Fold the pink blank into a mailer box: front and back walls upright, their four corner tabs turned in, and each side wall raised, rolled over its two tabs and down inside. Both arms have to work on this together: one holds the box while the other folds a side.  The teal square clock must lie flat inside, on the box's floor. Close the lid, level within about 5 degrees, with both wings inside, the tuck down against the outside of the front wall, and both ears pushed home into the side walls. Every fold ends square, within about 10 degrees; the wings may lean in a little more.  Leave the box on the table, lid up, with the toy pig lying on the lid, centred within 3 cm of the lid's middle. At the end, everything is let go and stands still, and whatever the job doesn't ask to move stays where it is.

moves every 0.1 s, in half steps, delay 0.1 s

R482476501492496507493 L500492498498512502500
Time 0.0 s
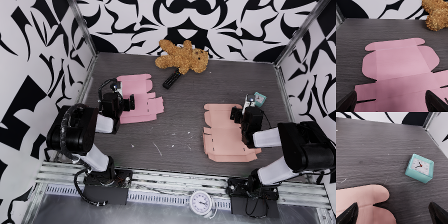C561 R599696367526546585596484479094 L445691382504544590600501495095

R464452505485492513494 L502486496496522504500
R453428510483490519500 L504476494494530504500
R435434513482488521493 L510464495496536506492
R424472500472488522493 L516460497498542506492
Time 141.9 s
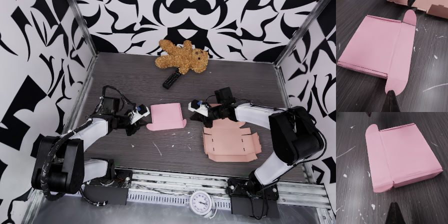C561 R530693348422562509513502599000 L478692343573563527535499406000

hold
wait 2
R492486497499510492500 L502502498500504500500
R483472491499520484500 L504502496500510500500
R469468490498520470500 L504504498500510500500
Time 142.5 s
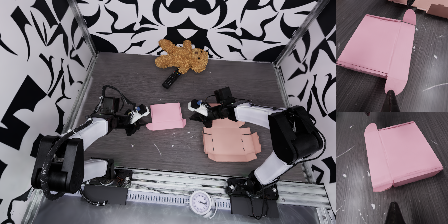C561 R529693348423563509515504599000 L478693343573563526535499406000

R457462489499514462500 L506500500502508498500
R460476503499510460500 L508494505506506496500
R473492512499510460500 L509492507506504496500
R495520510498510468500 L509494507506504496500
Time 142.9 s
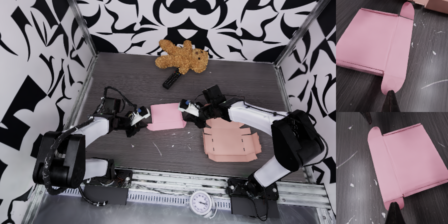C561 R521689345433574510518503598000 L478695342572565523533497406000

R508538505498508476500 L509496507506504496500
R525536506501506484500 L510498505506504496500
R529526510505504492500 L510500505506504496500
R533526510506502498500 L510506503506504496500
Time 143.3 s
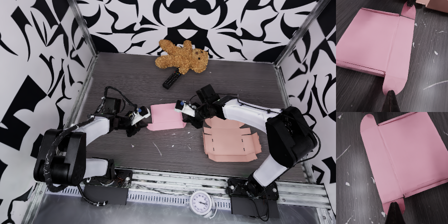C561 R522693344441580508521505598000 L479696342573565523533498405000

R535524513510502503500 L508510501504502496500
R523520518515500519500 L508514499504502496500
R507516516519498535500 L508514501504502496500
R489508517523496544500 L508516503506502496500
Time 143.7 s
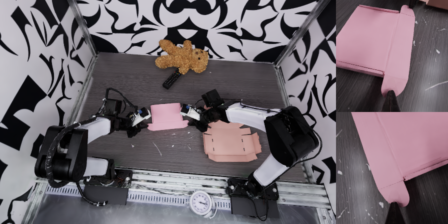C561 R528701343441580509525508597000 L479698342573565523532498405000

R476498522528494552500 L508518503506502496500
R466490527525494540500 L512516505506502496500
R464486529522496528500 L515512507506502496500
R468476530519496519500 L515502509506502496500
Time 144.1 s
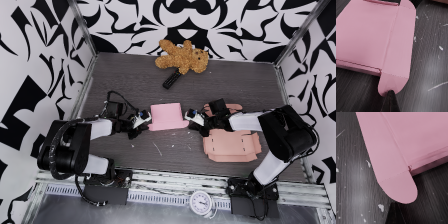C561 R529706342428568512523508597000 L480702341573565523531498405000

R472480522517498513500 L515500509506500496500
R475490512511498509500 L515502507
R479492510508498505500 L512502505
R479494508508498505500 L512504505
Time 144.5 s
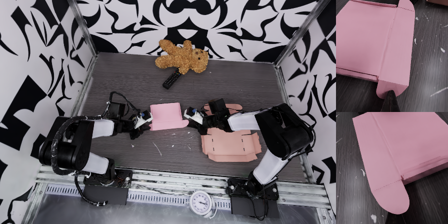C561 R526705345425564515524505597000 L482703342574563523531498405000

R476494506508498503500 L513502509
R476492506508498503500 L513502507
R478492506506498504500 L509500507
R485492509508498501500 L505498508
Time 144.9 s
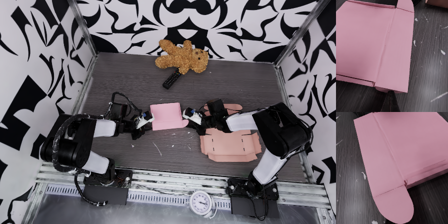C561 R525706345424563515523505597000 L483704342575563522530498405000

R487492509508500501500 L502500506
R487490511508500501500 L502500506
R487490511508500501500 L502500504
R489490511508498501500
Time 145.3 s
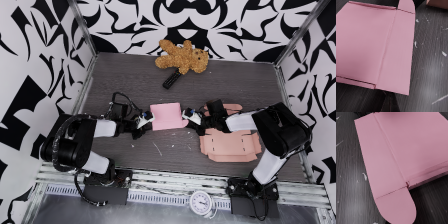C561 R524706344424563514523505597000 L484704342574563523531499405000

R491490511508500501500
R495492512508500501500
R495494510506500500500
R497496508
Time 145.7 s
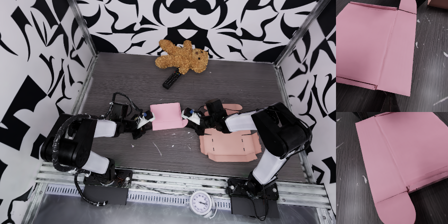C561 R523705345423562515522503597000 L484704343574563524531499405000

R498498506
hold
hold
hold
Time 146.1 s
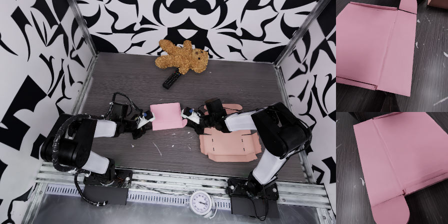C561 R523705346423562516522502597000 L484704343574563524531499405000

hold
R522492496 L492498499
R540482495 L484498499
R554466492 L474494496
R564448491 L465486495
R547432484495498492500 L467476492
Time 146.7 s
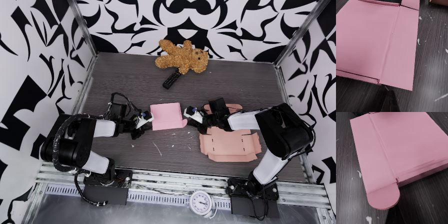C561 R528703347425564518524501597000 L481705343573564525533499406000

R527428480491496481500 L473466492502506496500
R495428482486494471500 L488468495502508496500
R479436484485498463500 L496474496502508494500
R464470473483500461500 L504480496502508494500
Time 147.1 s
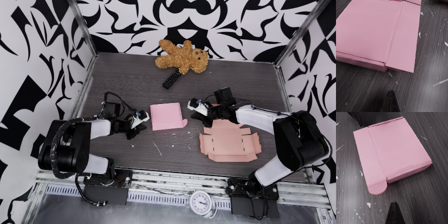C561 R529690350429568518523498597000 L477703342572565525533499406000

R468498468481502463500 L504482498502506494500
R488518473482506471500 L504480502502504494500
R497534482482510479500 L504480504502504494500
R499538484487510487500 L502482506504504494500
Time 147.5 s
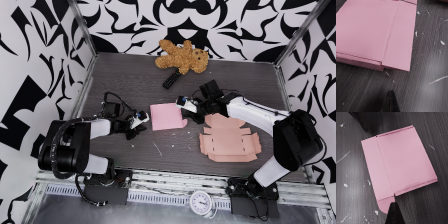C561 R521685348438577514518497598000 L477703341572565523532498405000

R493528490491508493500 L502486504504502496500
R493524492494506496500 L502494500
R496522496496504498500
R498522498
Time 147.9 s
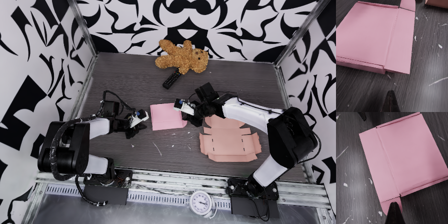C561 R520691346443581511521501598000 L477700342574563524531499405000

R500522496
R502524494
R505526492
R507528489
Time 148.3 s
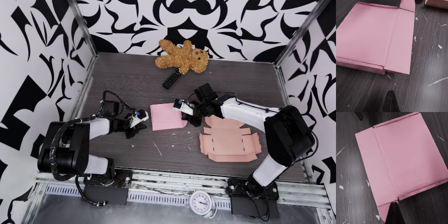C561 R520692347443581512521500598000 L477700342574563524531499405000

R509524489
R507518491
R507514491
R507512491
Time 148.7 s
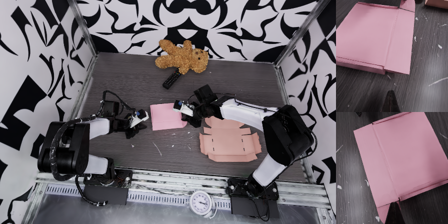C561 R520694347443581512521500598000 L477700342574563524531499405000

R507514491
R507514489
R507512491
R504506496
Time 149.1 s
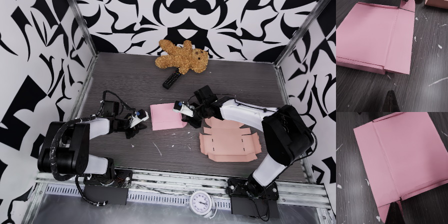C561 R520695346443581512521501598000 L477700342574563524531499405000

hold
hold
hold
R508502499500498500500 L505506512
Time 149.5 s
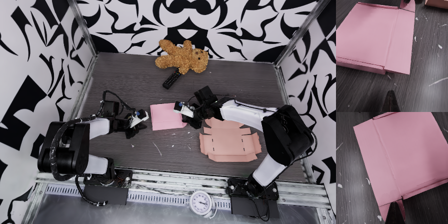C561 R521696346443582511522502597000 L477700342574563524531500405000

R514504499500494500500 L512508525
R520508498500492500500 L519512537
R522510498500490502500 L526508548
R524514496500486502500 L522498549506498502500
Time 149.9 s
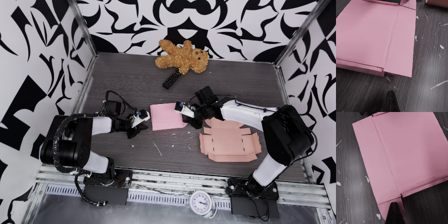C561 R522696346444582511521501598000 L479703343575563521530496405000

R520516495500484502500 L515496543508496501500
R514518495500480504500 L508494531506496502500
R510520493498480506500 L504496524504496502500
R503520492499480508500 L502496522
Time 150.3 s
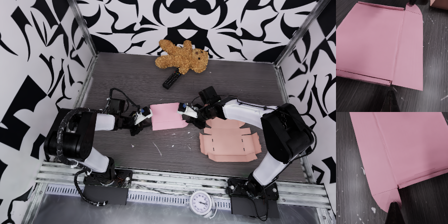C561 R526699347443582509517501599000 L481703346575562522530497405000

R497518490499480510500 L502496520504498504500
R489514491501484510500 L501496518504498504500
R485512493501488508500 L501496518504498504500
R483510493500492506500 L499496514
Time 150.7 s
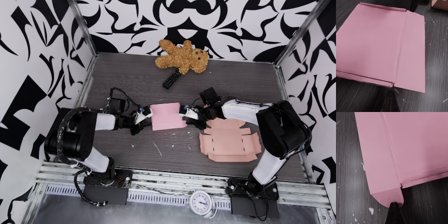C561 R526703346441581505511502599000 L482703347575562522531497405000

R481508493500492506500 L499500508
R485504493500494506500
R483502491498494504500
R481502487498494504500
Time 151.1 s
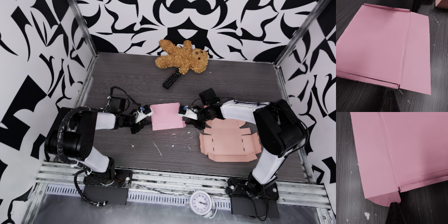C561 R525705347441580506511501599000 L481703349574563524531499405000

R481502487496494504500
R481500489498496504500
R485498491
R487496493
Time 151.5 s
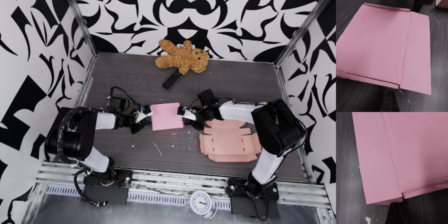C561 R524705347440580505509501600000 L481703349574563524531499405000

R491498493
R493498492
R493498492
R493498492
R493498492
R495498492
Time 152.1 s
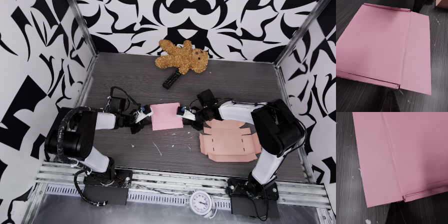C561 R523705347440580505509500600000 L482703349574563524531499405000

R498500494
R498500496
hold
hold
